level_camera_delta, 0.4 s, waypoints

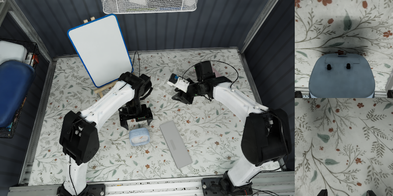R 120 734 389, -62 75 23, 36 1 93, 40. L -57 739 240, 8 93 -35, 98 0 21, 88. Camera 836, -2 89 45, 100 2 0

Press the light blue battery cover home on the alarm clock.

R500500500500500501501 L494494521516500506501
